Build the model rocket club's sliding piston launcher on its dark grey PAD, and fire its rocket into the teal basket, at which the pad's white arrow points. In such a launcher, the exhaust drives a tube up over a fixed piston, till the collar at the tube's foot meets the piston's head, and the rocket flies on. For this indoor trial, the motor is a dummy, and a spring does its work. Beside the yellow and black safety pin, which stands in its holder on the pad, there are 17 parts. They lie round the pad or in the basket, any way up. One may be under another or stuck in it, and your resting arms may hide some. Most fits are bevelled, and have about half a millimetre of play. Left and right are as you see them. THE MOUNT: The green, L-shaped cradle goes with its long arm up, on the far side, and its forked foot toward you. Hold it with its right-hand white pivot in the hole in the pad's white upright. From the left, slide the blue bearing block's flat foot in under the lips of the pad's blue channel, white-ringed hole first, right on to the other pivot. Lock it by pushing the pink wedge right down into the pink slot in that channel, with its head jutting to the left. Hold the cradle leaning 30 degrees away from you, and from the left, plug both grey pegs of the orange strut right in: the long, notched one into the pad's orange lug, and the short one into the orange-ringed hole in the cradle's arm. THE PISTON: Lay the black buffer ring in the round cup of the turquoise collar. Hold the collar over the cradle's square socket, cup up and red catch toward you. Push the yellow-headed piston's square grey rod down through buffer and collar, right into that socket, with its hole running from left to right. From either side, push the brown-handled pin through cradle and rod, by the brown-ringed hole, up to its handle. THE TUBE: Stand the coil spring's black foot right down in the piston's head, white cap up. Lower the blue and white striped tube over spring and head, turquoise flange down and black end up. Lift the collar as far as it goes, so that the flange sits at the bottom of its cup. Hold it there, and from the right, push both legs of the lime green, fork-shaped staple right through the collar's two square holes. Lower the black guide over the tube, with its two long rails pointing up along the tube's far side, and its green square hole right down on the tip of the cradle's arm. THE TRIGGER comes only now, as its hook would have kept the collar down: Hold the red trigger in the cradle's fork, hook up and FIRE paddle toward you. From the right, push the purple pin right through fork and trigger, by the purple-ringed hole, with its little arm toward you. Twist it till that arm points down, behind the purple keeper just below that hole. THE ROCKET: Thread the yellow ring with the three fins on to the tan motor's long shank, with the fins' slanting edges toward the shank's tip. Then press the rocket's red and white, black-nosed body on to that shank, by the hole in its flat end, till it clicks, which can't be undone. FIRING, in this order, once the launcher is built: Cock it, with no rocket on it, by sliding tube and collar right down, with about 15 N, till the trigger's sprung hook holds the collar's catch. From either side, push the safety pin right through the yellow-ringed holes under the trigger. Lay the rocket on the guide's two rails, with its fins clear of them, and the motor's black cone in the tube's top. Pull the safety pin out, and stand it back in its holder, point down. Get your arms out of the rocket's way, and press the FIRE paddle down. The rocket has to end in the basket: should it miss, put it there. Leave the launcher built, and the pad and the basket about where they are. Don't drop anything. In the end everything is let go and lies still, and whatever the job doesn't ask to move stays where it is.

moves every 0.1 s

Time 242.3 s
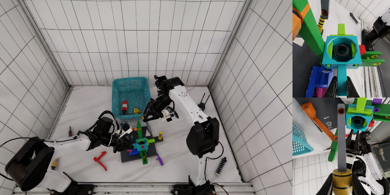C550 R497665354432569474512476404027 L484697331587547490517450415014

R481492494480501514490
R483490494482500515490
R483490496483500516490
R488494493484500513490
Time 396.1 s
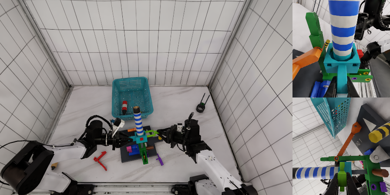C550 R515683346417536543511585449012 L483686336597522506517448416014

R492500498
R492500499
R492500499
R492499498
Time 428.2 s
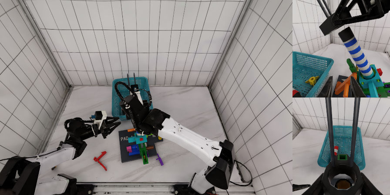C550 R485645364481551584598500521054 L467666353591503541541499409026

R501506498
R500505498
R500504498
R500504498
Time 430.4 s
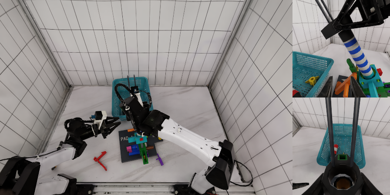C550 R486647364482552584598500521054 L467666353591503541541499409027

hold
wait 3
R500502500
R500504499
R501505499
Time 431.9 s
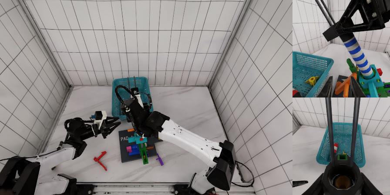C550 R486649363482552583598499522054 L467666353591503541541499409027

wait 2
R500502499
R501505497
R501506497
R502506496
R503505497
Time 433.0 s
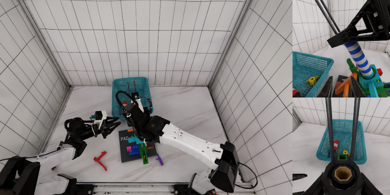C550 R486653360481553583597499524054 L467666353591503541541499409027

R503504498
R504504498502502501490
R505506497
R505506496
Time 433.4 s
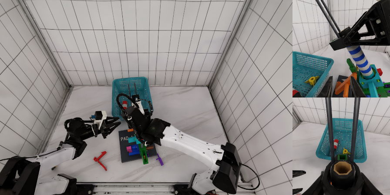C550 R487655358480552583597499524054 L467666353591503541541499409027

R503505496
R503503498
R504505498
R504506498
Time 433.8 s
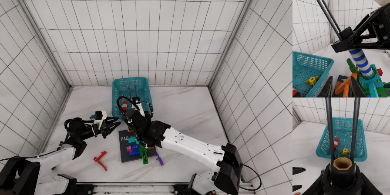C550 R487656357480552583597499524054 L467666353591503541541499409027

R504507496
R504506496
R505506496
R504504498
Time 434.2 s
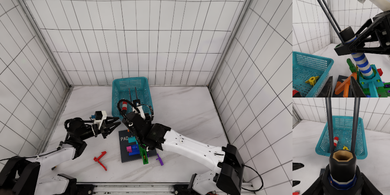C550 R488659356480552583597499524054 L467666353591503541541499409027

R504505497
R504505497
R505507496
R505507496
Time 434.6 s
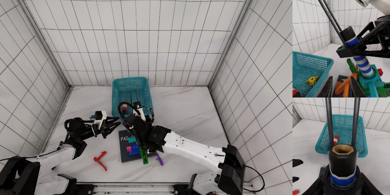C550 R488661354480552583597499524054 L467666353591503541541499409027

R505507496
R504506497
R503503499
R503501500
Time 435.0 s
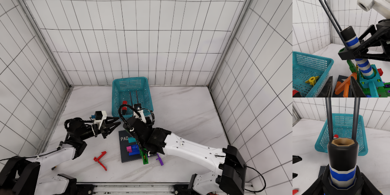C550 R488662353480552583597499524054 L467666353591503541541499409027

R503500500
R503500500
R503500501
R503500501
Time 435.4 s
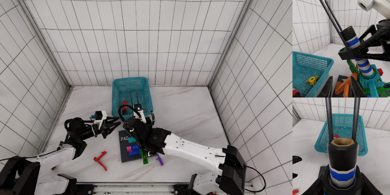C550 R489662353481551584597500523054 L467666353591503541541499409027

R503500501
R502500501
hold
hold
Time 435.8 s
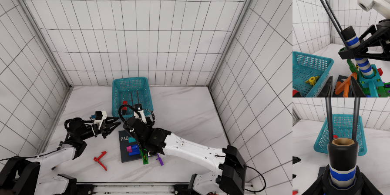C550 R489662353481551584598499522054 L467666353591503541541499409027

R501503499
R501506497
R501507496
R499504497
R499501499
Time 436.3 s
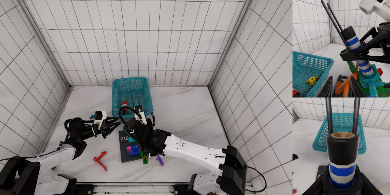C550 R490664352482551584598499522054 L467666353591503541541499409027

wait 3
R499499499
R499499498501499501490
R499499499
hold
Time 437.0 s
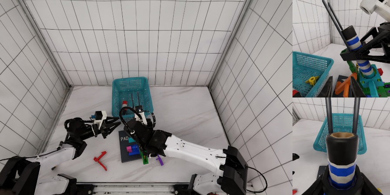C550 R490664352481550584598500522054 L467666353591503541541499409027

hold
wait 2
R499501499
R499503499
R499503498
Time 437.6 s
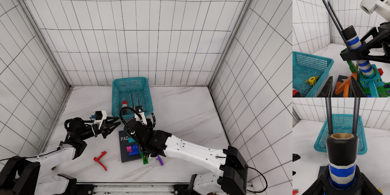C550 R489664352481550584598500522054 L467666353591503541541499409027

R500502499
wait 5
R501502499
R502503499
R502503499
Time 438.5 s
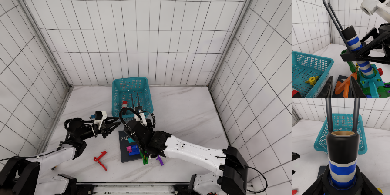C550 R490665352481550584597500522054 L467666353591503541541499409027

R501502499
hold
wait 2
R500502498
R500504497
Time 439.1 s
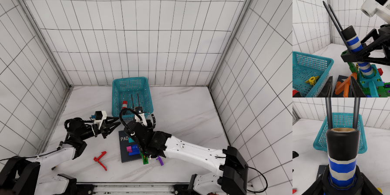C550 R490665352481550584597499522054 L467666353591503541541499409027

R500505497
R500505497
R500505497
R500504497
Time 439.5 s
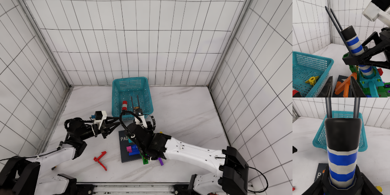C550 R490668350481551584597498523054 L467666353591503541541499409027

R500505497
R500505497
R501505497
R501505497
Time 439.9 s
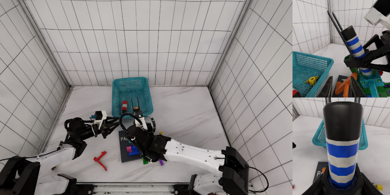C550 R490669349481551584597498523054 L467666353591503541541499409027

R501505497
R500504497
R500503498
hold
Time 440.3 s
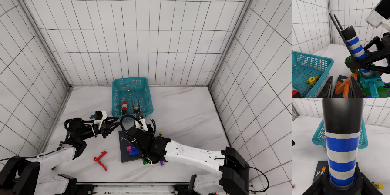C550 R490671348481550584597498523054 L467666353591503541541499409027

hold
hold
R500502499
R500503498
R500503498
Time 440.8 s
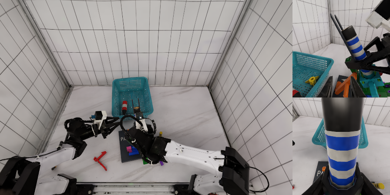C550 R490671348481550585597499522054 L467666353591503541541499409027

R500502499
R500502499
R500502499
R500502499
R500502499
R500502499
R500502499
R500502499
R500502499
R500502499
R500502499
R500502499
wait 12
R500505498498499499490
R501507497498499498490
R501510496497499497490
R501512496497498496490
R501514495496498495490
R502517494496498494490
R502516494496498494490
